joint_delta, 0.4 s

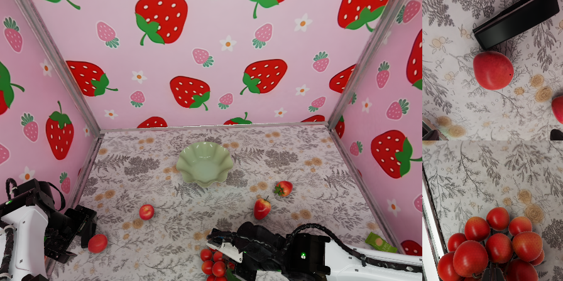R joints 69 71 46 -26 0 0, 122 3 140, 23 58 -78, 93 -37 0, 4. L joints 33 76 61 -71 6 -35, 194 413 136, 11 -6 -99, 92 -37 12, 91. Camera -48 43 804, 67 -2 -75, -4 -100 -2

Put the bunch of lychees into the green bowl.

R500489519473496499496 L500500500500500500501
